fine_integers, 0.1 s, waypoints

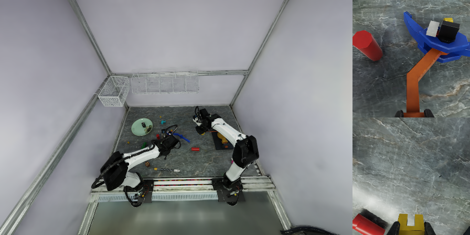R 353 -148 126, 26 13 -96, 49 -87 1, 22. L 275 121 99, 65 8 -75, 15 -99 2, 17. Camera -108 38 889, 62 0 -78, -2 -100 -1
35315,-14785,12639,-29482,-7785,-4386,2195,27500,12133,9871,-29038,-2342,-10890,1722

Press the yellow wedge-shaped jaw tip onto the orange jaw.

34461,-13717,13477,-28125,-11557,-4113,32,27928,9888,11552,-30883,834,-11486,0
